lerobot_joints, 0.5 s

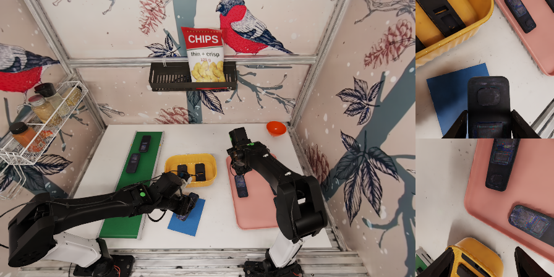R joints 21 97 73 -38 8 83, 396 -186 125, 48 3 -88, -80 -40 -45, 66. L joints -52 80 45 -18 3 -29, 209 17 95, 32 -50 -81, -47 -82 32, 46. Camera -131 -86 847, 68 4 -74, 4 -100 -1
{"right_j1.pos": 20.8, "right_j2.pos": 96.7, "right_j3.pos": 73.2, "right_j4.pos": -38.3, "right_j5.pos": 8.2, "right_j6.pos": 82.7, "right_grip.pos": 75, "left_j1.pos": -52.1, "left_j2.pos": 79.7, "left_j3.pos": 44.9, "left_j4.pos": -18.4, "left_j5.pos": 3.5, "left_j6.pos": -29.0, "left_grip.pos": 52}

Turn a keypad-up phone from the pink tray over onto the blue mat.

{"right_j1.pos": 16.8, "right_j2.pos": 113.2, "right_j3.pos": 91.7, "right_j4.pos": -54.2, "right_j5.pos": 19.2, "right_j6.pos": 85.0, "right_grip.pos": 74, "left_j1.pos": -56.9, "left_j2.pos": 87.1, "left_j3.pos": 47.7, "left_j4.pos": -22.7, "left_j5.pos": -8.0, "left_j6.pos": -23.9, "left_grip.pos": 40}
